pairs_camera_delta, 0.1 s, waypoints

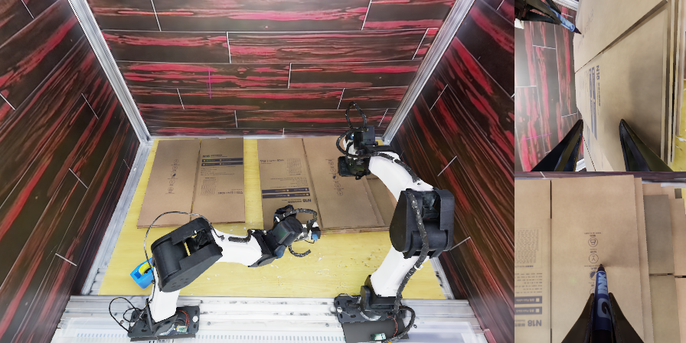R 327 -6 936, 0 16 99, 100 -2 1, 18. L 112 147 877, 34 -40 85, 0 90 43, 49. Camera 874, -1 -61 -79

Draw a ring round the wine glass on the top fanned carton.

R: position x=+0 y=-10 z=+14 rotation rx=-0.4 ry=-1.4 rz=-1.9 grip=-18 | L: position x=-2 y=+12 z=+9 rotation rx=-1.9 ry=-0.6 rz=+1.7 grip=+1
